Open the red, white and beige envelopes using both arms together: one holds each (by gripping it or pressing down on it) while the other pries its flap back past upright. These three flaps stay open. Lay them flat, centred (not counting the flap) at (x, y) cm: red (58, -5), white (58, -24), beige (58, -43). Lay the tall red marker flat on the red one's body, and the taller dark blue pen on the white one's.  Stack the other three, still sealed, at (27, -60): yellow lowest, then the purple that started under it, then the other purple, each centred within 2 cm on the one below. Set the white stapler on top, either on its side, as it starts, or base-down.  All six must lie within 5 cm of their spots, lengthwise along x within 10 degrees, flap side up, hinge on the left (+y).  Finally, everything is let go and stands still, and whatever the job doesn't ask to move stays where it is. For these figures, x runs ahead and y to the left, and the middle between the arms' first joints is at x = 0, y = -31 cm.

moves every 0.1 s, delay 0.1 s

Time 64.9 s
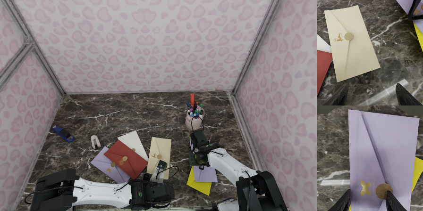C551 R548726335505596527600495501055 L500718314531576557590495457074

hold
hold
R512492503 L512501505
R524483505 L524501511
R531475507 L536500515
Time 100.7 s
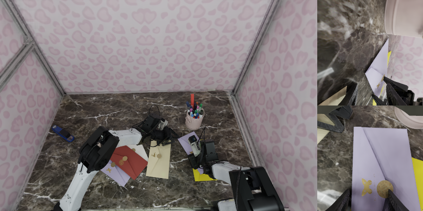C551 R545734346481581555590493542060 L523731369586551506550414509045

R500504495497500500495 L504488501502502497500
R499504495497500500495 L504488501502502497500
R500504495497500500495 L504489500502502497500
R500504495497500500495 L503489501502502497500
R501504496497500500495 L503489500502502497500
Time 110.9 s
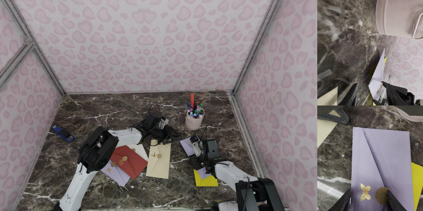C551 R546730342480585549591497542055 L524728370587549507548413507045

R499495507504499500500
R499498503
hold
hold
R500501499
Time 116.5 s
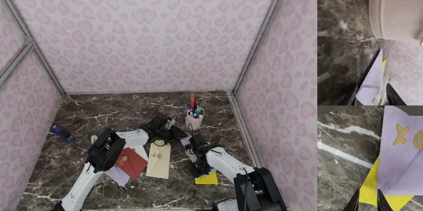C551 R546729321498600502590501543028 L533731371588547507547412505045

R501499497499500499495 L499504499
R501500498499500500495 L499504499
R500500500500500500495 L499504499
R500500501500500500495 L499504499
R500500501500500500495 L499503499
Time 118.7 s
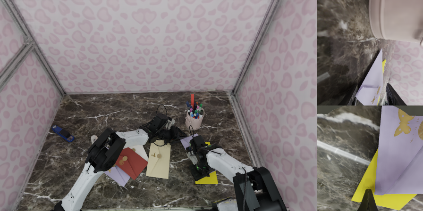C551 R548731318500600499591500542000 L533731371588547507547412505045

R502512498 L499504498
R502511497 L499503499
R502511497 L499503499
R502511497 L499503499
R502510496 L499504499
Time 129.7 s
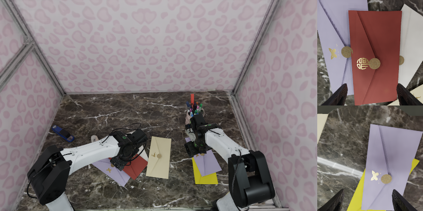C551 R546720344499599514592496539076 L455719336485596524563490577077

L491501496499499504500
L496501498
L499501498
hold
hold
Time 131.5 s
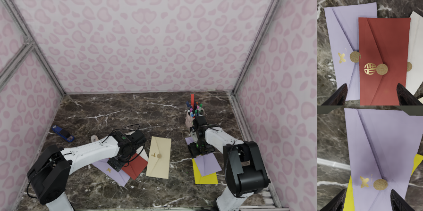C551 R552729345503600507596495529071 L451719335479595522561495579077

R501513498
R501511497
R501511497
R501511497
R501510496
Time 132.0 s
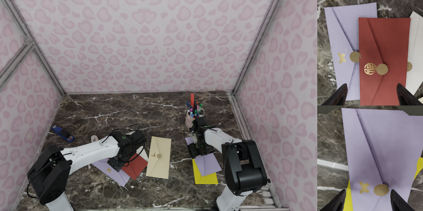C551 R552731345503600507596495529071 L451719335479595522561495579077

R501508496
R501506496
R501506496
R501506495
R501505496
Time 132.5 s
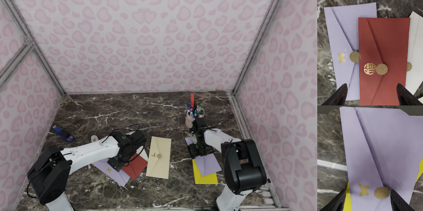C551 R552732345504600507596495529071 L451719335480595522561495579077

R501503498
hold
hold
hold
R500501499499500500495
R500501499499500500495
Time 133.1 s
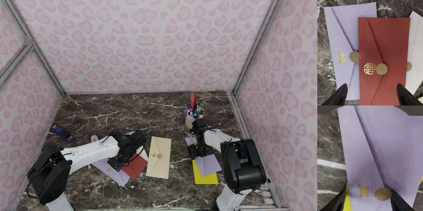C551 R552733345504600506596495528070 L451719335480595522561495579077

R500501499499500500495
R501500499499500500495
R501500499500500500495
R501500500500500499495
R502500500500500499495
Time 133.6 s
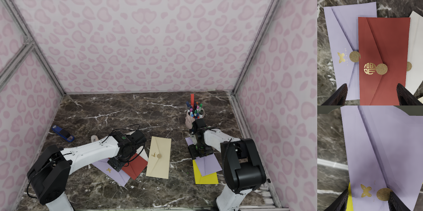C551 R551733344503600506596496528062 L451719335480595522561495579077

R502500500500500499495
R502500500500500499495
R502500500500500499495
R502500500500500499495
R502500500500500499495
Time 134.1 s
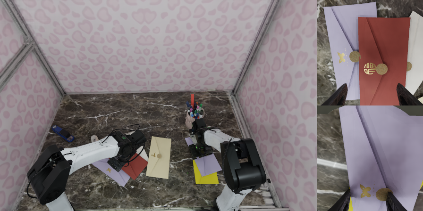C551 R551733344503600506596496528055 L451719335480595522561495579077

R502500500500500499495
R501500500500500499508
R501494500
R501487500
R501481501
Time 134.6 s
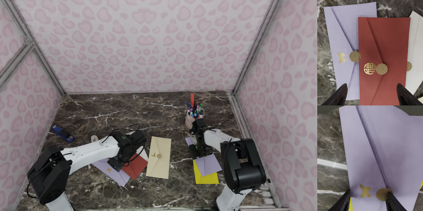C551 R552733344504600506596495528055 L451719335480595522561495579077

R499475502
R496477503502500503500
R494480504503500504500
R493483504503499504500
R493485505503499505500
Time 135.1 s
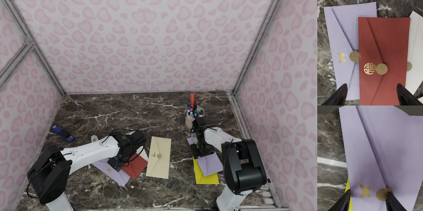C551 R554731343507600503596492528055 L451719335480595522561495579077

R493485507504499505500
R492486508505500505500
R493488507504500505500
R494492504503499504500
R495497502
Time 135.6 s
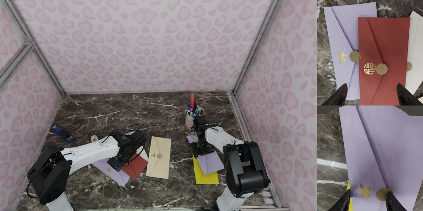C551 R553727345506600506596493528055 L451719335480595522561495579077

R497500500
hold
hold
hold
hold
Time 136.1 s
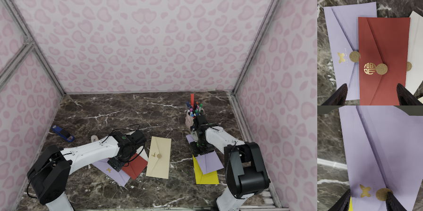C551 R552727345504600506596495528055 L451719335480595522561495579077

hold
R499490488499508499500
R498479477499516499500
R498489474500519499500
R499505475499518499500
R501522476496516499500
R502525483496514498500
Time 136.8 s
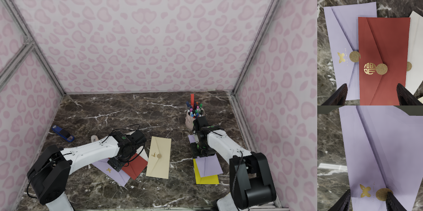C551 R551723339503600507599496514055 L451719335480595522561495579077

R501520491499511498500
R500517496500509498500
R501514496500507498500
R501514497500505498500
R502516497499503497500
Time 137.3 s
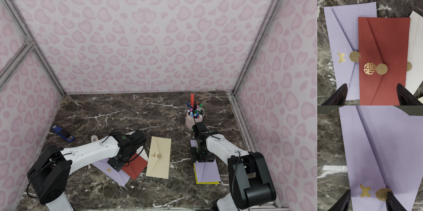C551 R550727335503600505600497503055 L451719335480595522561495579077

R502516497499502497500
R502516497499501497500
R502516497499501497500
R502513497499501497514
R502511497498501497514
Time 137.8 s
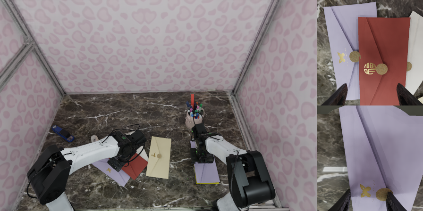C551 R550730335503600506600497502057 L451719335480595522561495579077

R502509496498501497509
R503509496498501497500
R503509496498501497500
R502509496498501497500
R502508496498501498500
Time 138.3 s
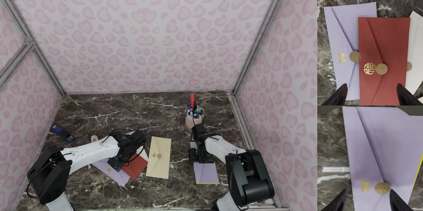C551 R550731335504600506600496502068 L451719335480595522561495579077

R502505497
R501502499
hold
hold
hold
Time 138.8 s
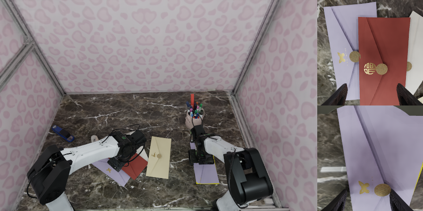C551 R551732335505600505600495502068 L451719335480595522561495579077

L498511503500501500500
L496520505
L495526505500502500500
L496524507
L499520507
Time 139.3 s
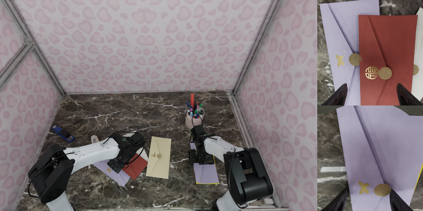C551 R551732335505600504600494502068 L450723335480595522562495578077

L502517507
L502515505
L500514504
L500513503
L499511503
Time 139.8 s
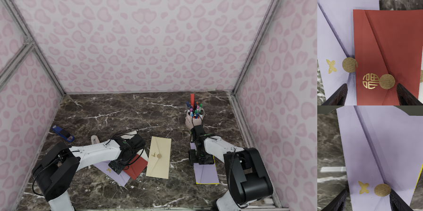C551 R551732335505600504600494502068 L450729336480595523562494578077

L499512502
L498512502
L498510502
L498508502
L498505502
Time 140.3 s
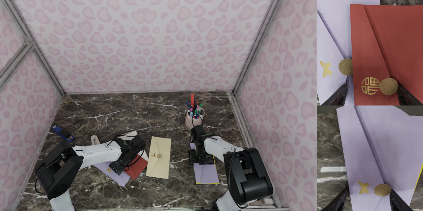C551 R551732335505600504600494502068 L451732336481595523563494578077

L497505501
L497505501
L497504501
L497504501
L498504500
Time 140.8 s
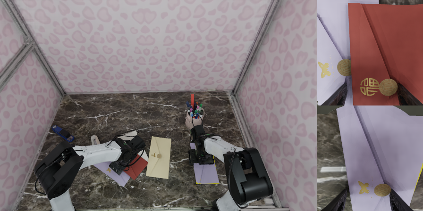C551 R551732335505600504600494502068 L451732336481595523563493577077

L498504500
L498503500
L498503500
L498503500
L498503500
L498503500
L498503500
L498503500
L498503500
L499503500
L499502500
L499502500499500501495
L499502500499500501495
L499502500499500501495
L499502499499500500495
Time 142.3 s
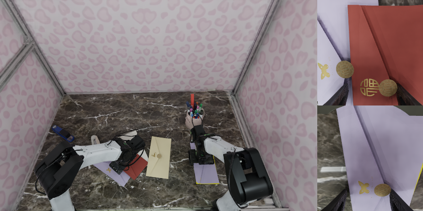C551 R551732335505600504600494502068 L450732337481595523563494577073

L500502499499500500495
L500502498499500500495
L500503498499500500495
L500502498499500500495
L501502498499500500495
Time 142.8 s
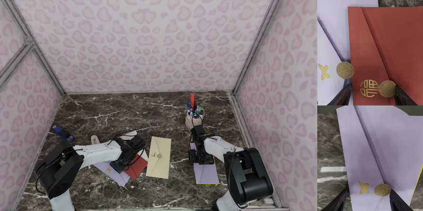C551 R551732335505600504600494502068 L450732337480595523563494577065

L501502498499500500495
L501502498499500499495
L501502498499500499495
L502502498499500499495
L502502498499500499495
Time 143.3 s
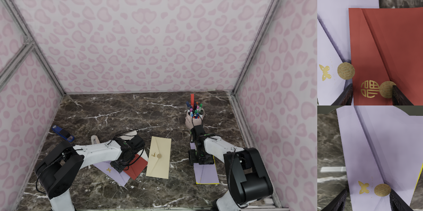C551 R551732335505600504600494502068 L450732337480595523563495577057

L502502498499500499495
L502502498499500499495
L502502498499500499495
L503494498500500499508
L503485498
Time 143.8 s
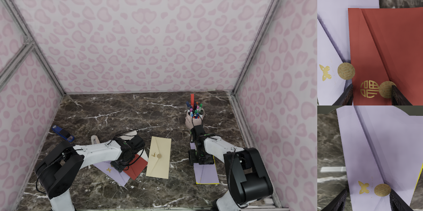C551 R551732335505600504600494502068 L450732337480595523563495577056

L503476498
L503468499
L504470500
L504474500501500497500
L504478499502500497500
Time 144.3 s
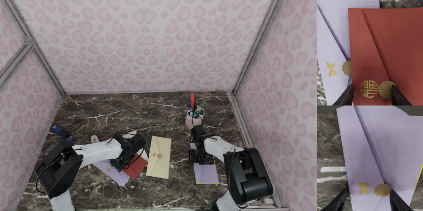C551 R551732335505600504600494502068 L449730337478595521564498577056

L505479501502500496500
L506479502503500496500
L507479503504500495500
L506482503504500496500
L505488501502500497500
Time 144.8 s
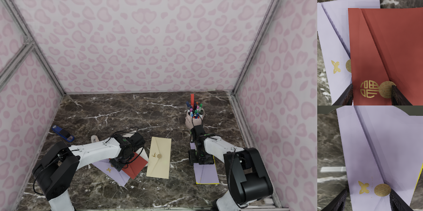C551 R551732335505600504600494502068 L449727336478595520563498577056

L503496500
L501501498
L501502498
L501502499
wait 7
R499485505506500501500 L493484514501505500500
R498471510511500502500 L486466527501511499500
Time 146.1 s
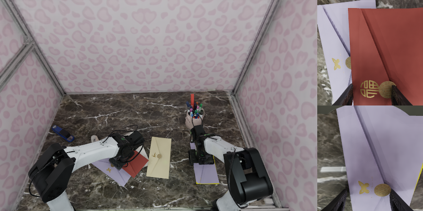C551 R551732335505600505600494502068 L450724337481596522563495577056

R486464515511502505500 L481463538501515499500
R474464518509504507500 L478466542502517498500
R468470518505505508500 L481477534501518499500
R463480519504506509500 L484484530500518500500
R461490518503508509500 L487483533501518499500
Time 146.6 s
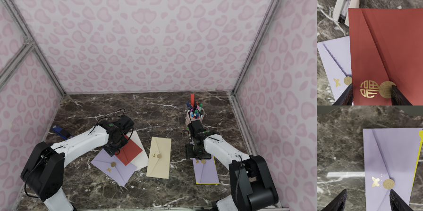C551 R544722340500599515600500500068 L442715350485596525572493570056

R458496518502508510500 L487482537502518499500
R467495517502507508500 L491488529501515499500
R466492522505508509495 L490492528500515500500
R462492526506508510495 L489495529499515500500
R455493528506508510495 L485493536500515500500
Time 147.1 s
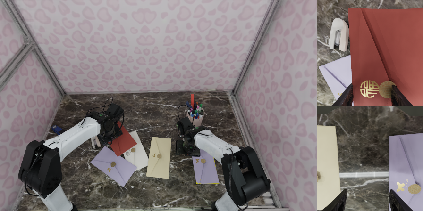C551 R531722344493599514600508494066 L437709362491596527581491558056

R464493524505506509495 L488494529500513500500
R463492524506507509495 L489498528500514499500
R461492525506507510495 L488502530500515499500
R453493528506507511495 L484504537501515499500
R463493524506506509495 L487503530501512499500
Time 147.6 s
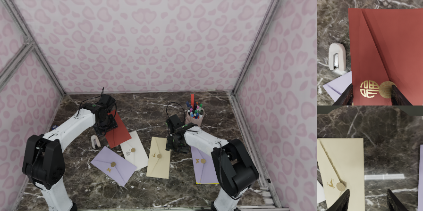C551 R519723349487598516598515489058 L432708372496596528587490548056

R463492524506507509495 L489506531502513499500
R460491525506507510495 L490508534503515498500
R452492529506507511495 L486512540503516498500
R462492524505506510495 L488510533504512498500
R462492524505506510495 L489510533504513498500
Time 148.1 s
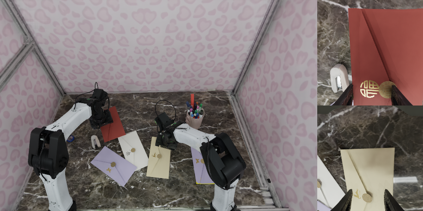C551 R505724355480596520596523484050 L425711383500597526592490538056

R460491525505507510495 L490510535505514498500
R452491528506507511495 L487513543505515498500
R461492523506505509495 L488512534505512499500
R462492522505506510495 L488514533504513499500
R460491524505506510495 L489513534504514498500
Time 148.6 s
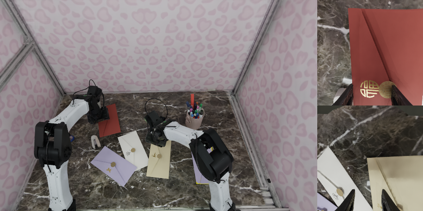C551 R490725361473593523592532479041 L419718394505597526596488526056

R452491528506507512495 L487515541505515498500
R460491522506505510495 L488514530504512498500
R460491521505505510495 L491519525503512498500
R459491524505506510495 L494522527503514498500
R451490528506507512495 L495525534504515498500
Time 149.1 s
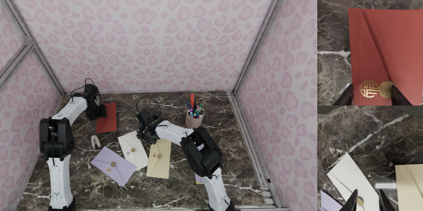C551 R477725367467590527588540474033 L414724404510596526598486514056

R461492521505505510495 L495522526503512498500
R462492520505506510495 L496516514502509499500
R460491523505506510495 L499509507502506499500
R452490528506507511495 L501505508503504499500
R462491522506505509495 L500504508503503499500
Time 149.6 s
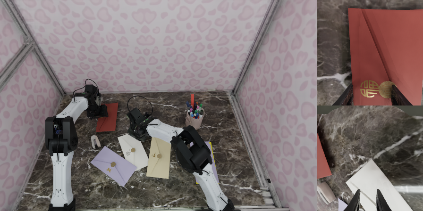C551 R463725374460586531582549470025 L413731410514596525599484504056

R463492521505506509495 L500506508503503499500
R462492523505507509495 L500507508503503499500
R457491527506507510495 L500509508503503499500
R466493520505506508495 L500509508503502499500
R472495515504506506495 L500510507503502499500
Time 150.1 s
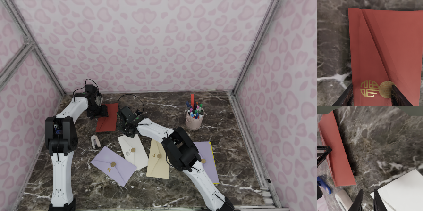C551 R449725380454581536576557468017 L413731410514596525599484504056

R475494515504506506495 L500511507502502499500
R476493516504505506495 L500512506
R480495514503505505495 L500511505
R483496511503504504495 L500510506502502499500
R486496510503504503495 L500509506502502499500
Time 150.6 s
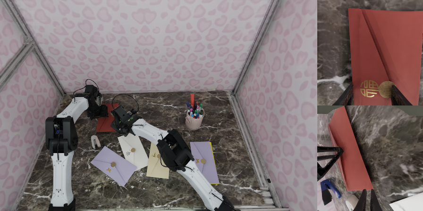C551 R439725385450577540570563466006 L413732411514596526599484504056

R488497508503503502500 L500509506502502499500
R488496508503503502500 L499509504
R488496508503503502500 L499507502
R488496508503503503500 L498505500
R491497507503503502500 L498504499
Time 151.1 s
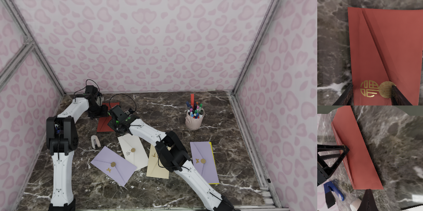C551 R435725387449576541568565465000 L414733413516595528599483501056

R494497505502502502500 L499504498
R495496505503502501500 L499504498
R495495505503502501500 L499504498
R495495506503502502500 L499504498
R495495505503502502500 L499504498
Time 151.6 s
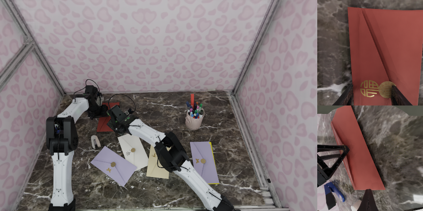C551 R434725387449576541567565464000 L413733413516595528599483501055

R496497504503501501500 L499504498
R496497504 L499504498
R496496504 L499504498
R498496503 L499504498
R499497502 L499504498
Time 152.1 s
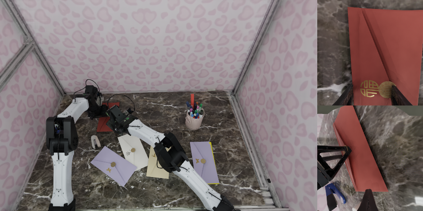C551 R433725388450575543567566465000 L413733413516595528599483501055

R499498501 L499504498
L499504498
L499504498
L499504498
R498507500 L499504498
R495514499 L499504498
R493521500 L499504498
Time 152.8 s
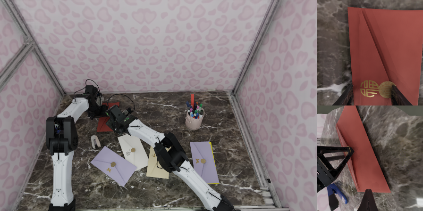C551 R433725388449574544566567466000 L413733413516595528599483501055

R491525499 L499504498
R494524499 L499504498
R498520499 L499504498
R500514501 L499501499499500493500
R501515500 L499498499500500485500
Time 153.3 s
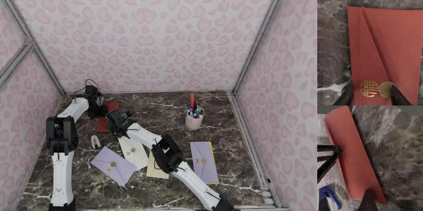C551 R430732388448573544566567466000 L413733413516595528598483501055

R503514498 L499496500500500478500
R504515497498501498500 L500494500500500475500
R505515496497501498500 L501494500500500475500
R505515496497500498500 L502495499500501475500
R505515496497500498500 L502494499500501475500
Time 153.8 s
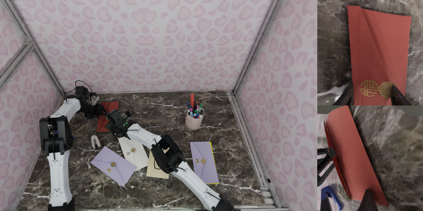C551 R430733389447571546565569468000 L412732413541586530590457502055

R506515495496500497500 L502494499499501474500
R506514495496500497500 L502494500499501474500
R507514494496500496500 L502494500499501475500
R507514494496500496500 L503496500499501483500
R507514494496500496500 L505497500499501490500
